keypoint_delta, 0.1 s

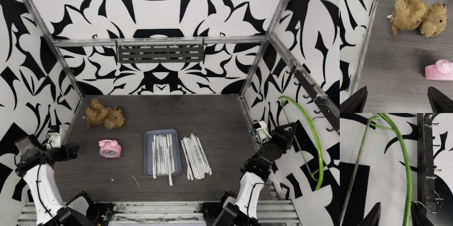R 474 563 375, 77 -25 59, -35 -94 5, 40. L -474 707 371, -6 72 69, 100 -1 9, 83. Camera 894, -1 78 63, 100 1 0

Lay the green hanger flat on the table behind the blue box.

R496482495497479499495489494 L500500500504500500495500500
